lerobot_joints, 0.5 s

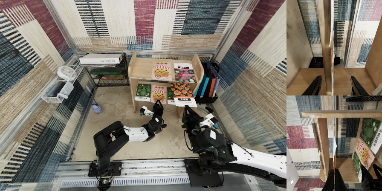R joints 73 45 42 8 75 86, 220 -166 367, 100 -4 0, 0 0 -100, 2. L joints -61 109 55 58 -51 -86, 349 -49 220, 99 -17 2, -2 0 100, 47. Camera -41 58 799, 63 -1 -78, -3 -100 -1
{"right_j1.pos": 73.2, "right_j2.pos": 44.7, "right_j3.pos": 42.2, "right_j4.pos": 7.5, "right_j5.pos": 74.9, "right_j6.pos": 85.6, "right_grip.pos": 2, "left_j1.pos": -61.0, "left_j2.pos": 108.9, "left_j3.pos": 55.4, "left_j4.pos": 57.6, "left_j5.pos": -51.3, "left_j6.pos": -86.5, "left_grip.pos": 52}

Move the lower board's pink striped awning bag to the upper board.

{"right_j1.pos": 73.2, "right_j2.pos": 44.7, "right_j3.pos": 42.2, "right_j4.pos": 7.5, "right_j5.pos": 74.9, "right_j6.pos": 85.6, "right_grip.pos": 0, "left_j1.pos": -60.9, "left_j2.pos": 109.5, "left_j3.pos": 56.1, "left_j4.pos": 56.8, "left_j5.pos": -50.4, "left_j6.pos": -86.7, "left_grip.pos": 53}
